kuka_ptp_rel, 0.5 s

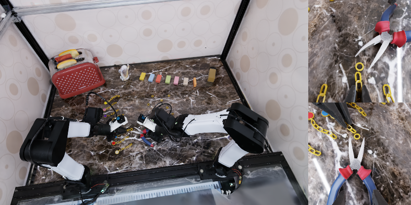R joints 56 88 40 -4 -2 -5, 204 1 49, 31 53 -79, 87 -50 1, 36. L joints -12 91 28 0 44 55, 245 134 13, 17 -75 -64, -98 -21 -1, 8. Camera -178 -2 859, 57 -4 -82, -11 -99 -2

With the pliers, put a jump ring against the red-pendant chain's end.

R: PTP_REL {A1 -4.82, A2 4.48, A3 2.15, A4 -2.39, A5 -4.90, A6 -9.14}
R: GRIP(41.6)
L: GRIP(4.5)
